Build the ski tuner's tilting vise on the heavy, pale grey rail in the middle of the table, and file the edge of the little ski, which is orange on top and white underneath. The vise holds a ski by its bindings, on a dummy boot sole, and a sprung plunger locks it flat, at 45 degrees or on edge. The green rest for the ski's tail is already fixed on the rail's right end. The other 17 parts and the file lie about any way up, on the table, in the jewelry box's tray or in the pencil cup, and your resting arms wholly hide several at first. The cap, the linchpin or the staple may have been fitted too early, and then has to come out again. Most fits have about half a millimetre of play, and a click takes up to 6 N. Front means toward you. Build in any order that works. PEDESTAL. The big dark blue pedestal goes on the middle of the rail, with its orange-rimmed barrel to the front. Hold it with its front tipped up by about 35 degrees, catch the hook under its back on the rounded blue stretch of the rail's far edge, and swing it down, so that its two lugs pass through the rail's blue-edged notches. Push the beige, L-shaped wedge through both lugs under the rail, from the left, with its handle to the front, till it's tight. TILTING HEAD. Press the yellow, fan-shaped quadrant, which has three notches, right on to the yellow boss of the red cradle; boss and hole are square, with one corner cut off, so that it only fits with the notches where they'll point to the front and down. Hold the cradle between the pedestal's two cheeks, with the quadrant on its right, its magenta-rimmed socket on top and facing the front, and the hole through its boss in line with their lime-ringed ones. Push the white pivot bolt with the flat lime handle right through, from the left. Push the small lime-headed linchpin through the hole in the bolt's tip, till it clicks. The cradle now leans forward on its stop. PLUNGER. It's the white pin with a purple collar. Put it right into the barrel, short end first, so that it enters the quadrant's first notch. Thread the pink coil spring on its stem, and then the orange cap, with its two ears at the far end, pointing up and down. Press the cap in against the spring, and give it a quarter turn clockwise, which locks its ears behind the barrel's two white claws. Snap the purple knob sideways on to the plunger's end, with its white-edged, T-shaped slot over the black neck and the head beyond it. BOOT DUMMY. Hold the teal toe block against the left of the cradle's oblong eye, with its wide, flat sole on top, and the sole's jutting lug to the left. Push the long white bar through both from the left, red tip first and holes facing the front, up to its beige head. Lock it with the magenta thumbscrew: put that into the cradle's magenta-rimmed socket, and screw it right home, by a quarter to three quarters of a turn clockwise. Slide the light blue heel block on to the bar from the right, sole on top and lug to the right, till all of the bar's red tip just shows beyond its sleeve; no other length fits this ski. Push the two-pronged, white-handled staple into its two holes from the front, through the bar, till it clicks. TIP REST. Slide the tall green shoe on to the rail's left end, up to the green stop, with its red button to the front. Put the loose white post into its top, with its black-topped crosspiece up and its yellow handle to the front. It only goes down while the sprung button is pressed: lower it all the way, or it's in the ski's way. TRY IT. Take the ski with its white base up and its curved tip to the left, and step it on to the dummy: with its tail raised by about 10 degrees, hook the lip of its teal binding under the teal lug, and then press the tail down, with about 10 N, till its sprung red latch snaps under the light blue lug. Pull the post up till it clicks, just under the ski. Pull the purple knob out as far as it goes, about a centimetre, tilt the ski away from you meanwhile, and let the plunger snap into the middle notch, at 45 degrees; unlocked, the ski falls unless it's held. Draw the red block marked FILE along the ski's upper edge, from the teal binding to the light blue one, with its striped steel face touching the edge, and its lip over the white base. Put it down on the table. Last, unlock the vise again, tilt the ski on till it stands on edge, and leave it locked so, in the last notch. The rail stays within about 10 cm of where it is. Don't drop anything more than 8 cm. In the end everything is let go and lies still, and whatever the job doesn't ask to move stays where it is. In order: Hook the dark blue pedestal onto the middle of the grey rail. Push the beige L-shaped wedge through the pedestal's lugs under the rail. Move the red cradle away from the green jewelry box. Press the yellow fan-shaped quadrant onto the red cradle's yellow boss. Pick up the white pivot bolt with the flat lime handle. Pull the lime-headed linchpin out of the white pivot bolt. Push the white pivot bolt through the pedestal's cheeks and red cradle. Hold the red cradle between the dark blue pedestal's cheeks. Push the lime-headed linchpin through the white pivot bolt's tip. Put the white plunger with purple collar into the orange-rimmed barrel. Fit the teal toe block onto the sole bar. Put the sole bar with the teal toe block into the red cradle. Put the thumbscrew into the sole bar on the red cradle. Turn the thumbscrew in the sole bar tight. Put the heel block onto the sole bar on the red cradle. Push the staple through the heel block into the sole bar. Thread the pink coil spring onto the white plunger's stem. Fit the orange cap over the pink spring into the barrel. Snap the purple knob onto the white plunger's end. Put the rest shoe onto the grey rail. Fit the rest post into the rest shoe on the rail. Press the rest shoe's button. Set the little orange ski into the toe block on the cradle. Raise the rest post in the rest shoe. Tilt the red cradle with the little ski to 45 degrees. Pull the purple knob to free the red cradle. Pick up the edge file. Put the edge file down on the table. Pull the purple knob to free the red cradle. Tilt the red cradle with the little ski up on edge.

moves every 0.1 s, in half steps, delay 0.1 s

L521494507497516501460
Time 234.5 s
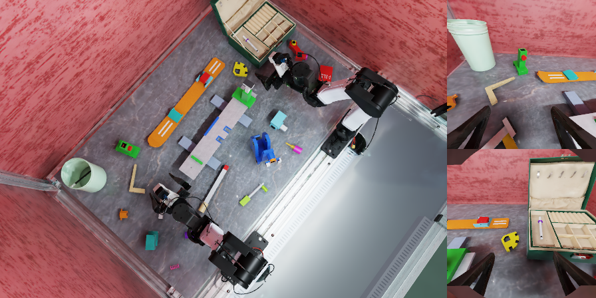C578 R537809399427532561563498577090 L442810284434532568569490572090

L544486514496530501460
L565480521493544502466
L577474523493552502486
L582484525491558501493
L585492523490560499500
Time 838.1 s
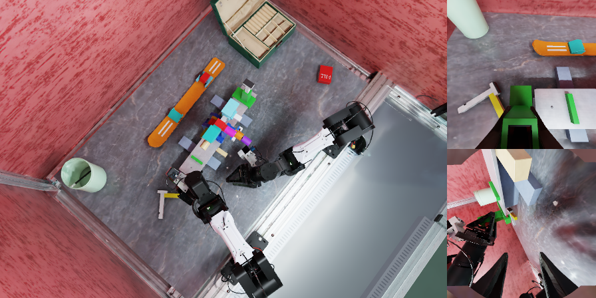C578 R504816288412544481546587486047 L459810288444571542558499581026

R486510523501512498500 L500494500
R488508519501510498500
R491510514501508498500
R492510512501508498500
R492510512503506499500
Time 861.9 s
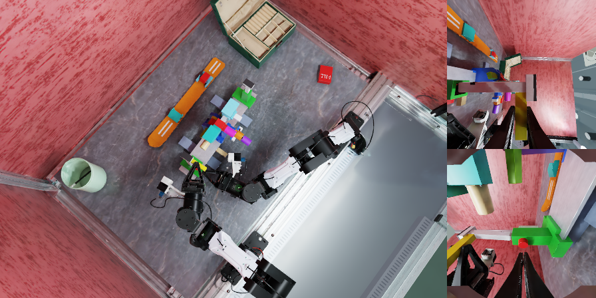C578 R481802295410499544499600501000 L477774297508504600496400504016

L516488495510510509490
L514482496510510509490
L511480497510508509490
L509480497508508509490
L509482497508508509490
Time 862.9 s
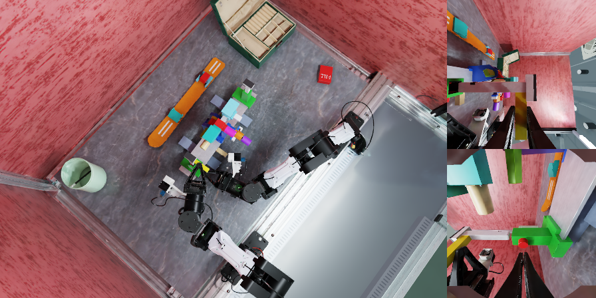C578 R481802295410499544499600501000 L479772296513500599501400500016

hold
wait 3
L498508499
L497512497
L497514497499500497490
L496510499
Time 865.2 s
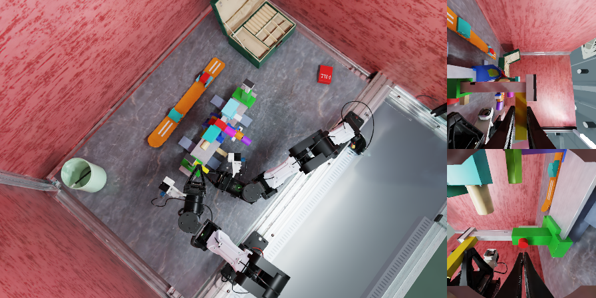C578 R481802295410499544499600501000 L478776296513500599500400500016

L500506500
hold
hold
hold
L500504500
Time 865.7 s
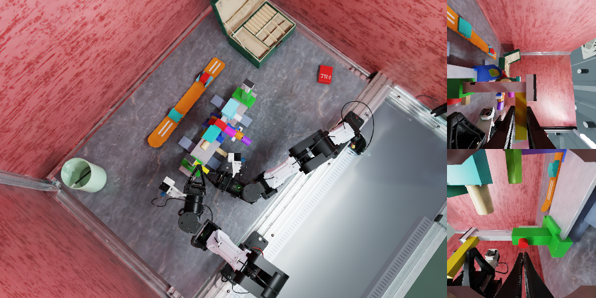C578 R481802295410499544499600501000 L478777296513500599500400500016

L500506500
L500504500
hold
hold
hold
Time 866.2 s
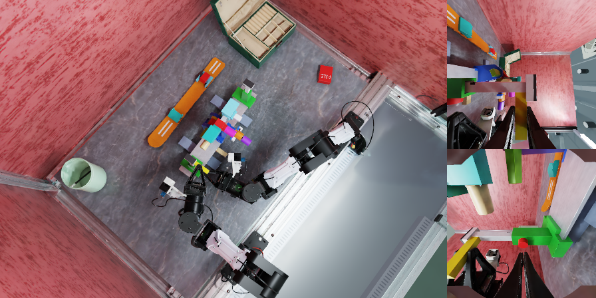C578 R481802295410499544499600501000 L478778296513500599500400500016

R492500506
R485500508501498498500
R477502512
R473502512
R473502519
R477502520
R482502517
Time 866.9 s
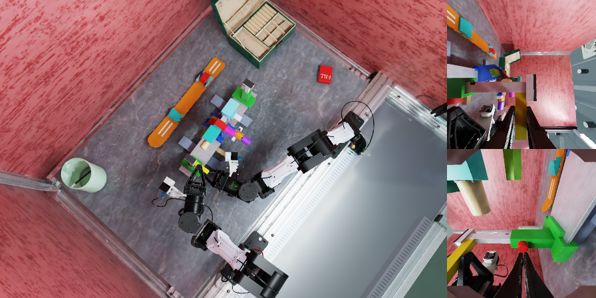C578 R478802296410499544500600501000 L478778296513500599500400500016

R482500515
R482500515
R481500519
R480500523
R479500527
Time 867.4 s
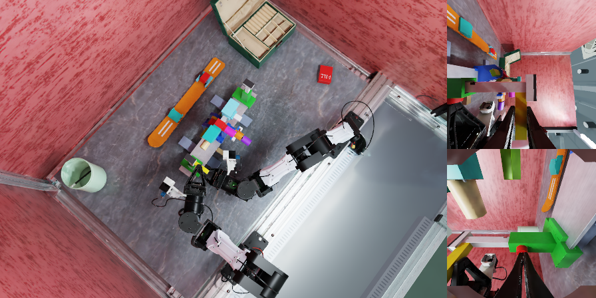C578 R476803297410500543500600501000 L478778296513500599500400500016

R481500525
R484500524
R484500524
R484500524
R484498524
R486498525
R486498525
R486498525
R486500525 L502506501
R486498525 L504512501
R486498525 L505514504
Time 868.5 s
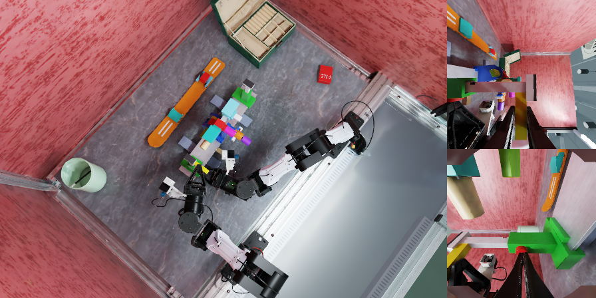C578 R475803297409500542500600501000 L478778296513500599500400500016

R486498525 L503520503
R486498525 L501526503
R486498525 L501522503
R486498525 L501522503
R486498525 L501524503
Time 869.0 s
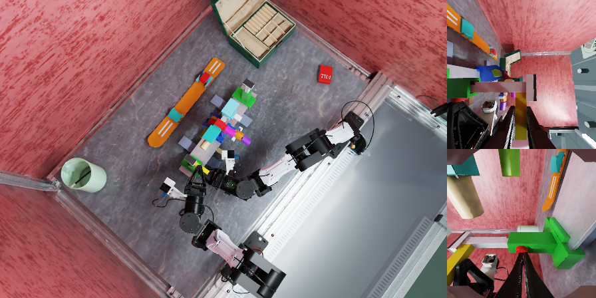C578 R475803297409500542500600501000 L478779296512499599501400499016

R486498525 L501524503
R488498525 L501524503
R488498525 L499528504
R488498525 L499530504
R488498525 L500500500500500500490
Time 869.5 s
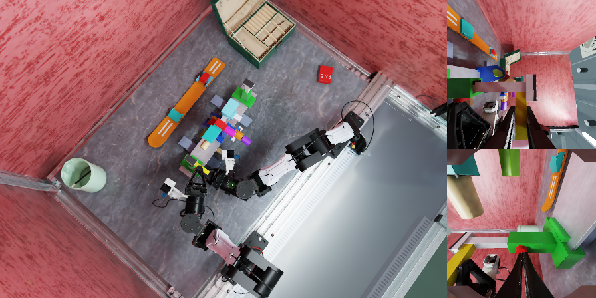C578 R475803297409500542500600501000 L478780295513498599502400497016

R487498527 L500500500
R487498527
R487498527
R487498527
R487498527 L501504504496502499490
R487498527 L500506506490502497490
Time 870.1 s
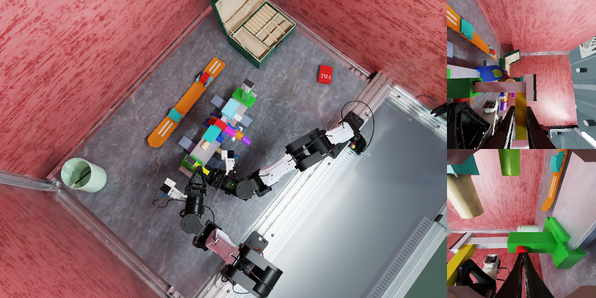C578 R475803297409500542500600501000 L478780295512498599501400498016

R487498527 L497510503492504498490
R487498527 L495512503494504500490
R487498527 L496514501498504499490
R487498527 L498516499499506497490
R487498527 L499518502501504496490
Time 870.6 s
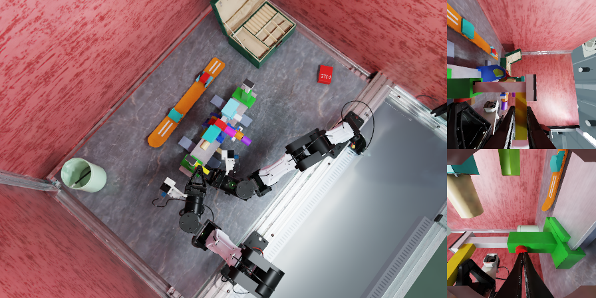C578 R475803297409500542500600501000 L478780295514499599502400499016

R487498527 L501520503500502494490
R487498527 L501522504
R487498527 L500500500500500500490
R487498527
R487498527
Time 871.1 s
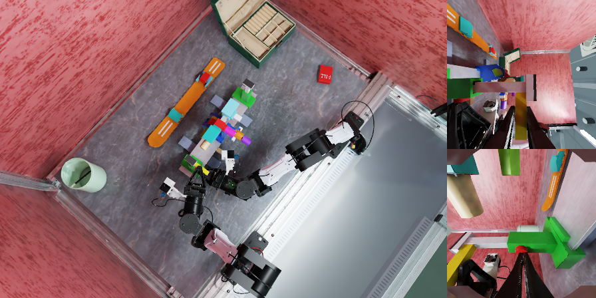C578 R475803296409500542500600501000 L478780295514498599501400498015

R487498527
R487498527
R487498527 L501500504496500499490
R487498527 L501498509492500498490
R487498527 L500502506492500498490
R487498527 L500504506
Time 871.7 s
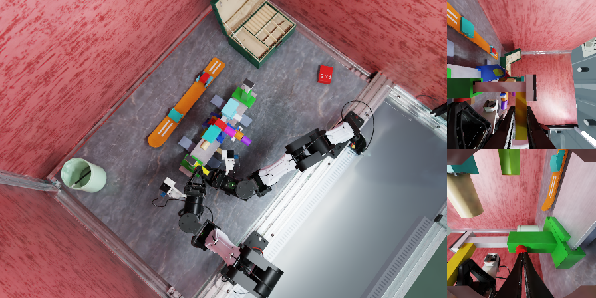C578 R475803296409500542500600501000 L478780296514500599501400500016

R487498527 L501510504
R487498527 L499514504
R487498527 L499518504
R487498527 L499524504
R487498527 L500500500500500500490
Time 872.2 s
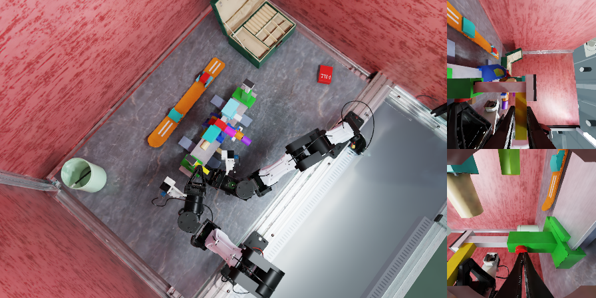C578 R475803296409500542500600501000 L478781296515501599502400500016

R487498527
R487498527
R487498527
R488498530
R488498530
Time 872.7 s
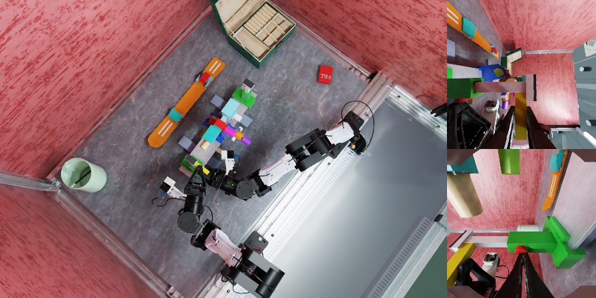C578 R475803296409500542500600501000 L478781296515501599502400500016

R489498528 L497500501500500500514
R489498528 L497500501500500500506
R489498528 L497500501
R488498530 L499498502
R489498528
R489498528
